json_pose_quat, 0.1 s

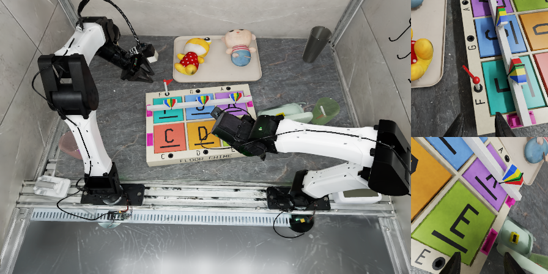R 197 -111 136, 68 -1 -74, 59 -59 55, 43. L 390 208 151, -1 -68 -73, -100 2 -1, 28. Camera -197 -1 840, 45 1 -89, 2 -100 1
{"right": {"position": [0.197, -0.111, 0.136], "rotation": [0.167, 0.832, 0.420, 0.322], "gripper": 0.043}, "left": {"position": [0.390, 0.208, 0.151], "rotation": [0.261, 0.650, -0.665, 0.260], "gripper": 0.028}}

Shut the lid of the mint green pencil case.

{"right": {"position": [0.203, -0.149, 0.146], "rotation": [0.131, 0.921, 0.260, 0.259], "gripper": 0.044}, "left": {"gripper": 0.029}}
